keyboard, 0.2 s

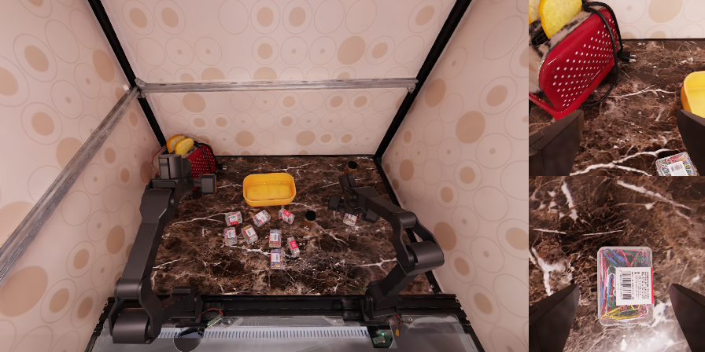R 367 817 480, 30 91 30, 87 -14 -47, 63. L -250 586 477, -1 62 78, 100 2 0, 63. Camera 876, 0 77 64, 100 1 0

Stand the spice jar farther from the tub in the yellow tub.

R> d2 r13 w31 i2
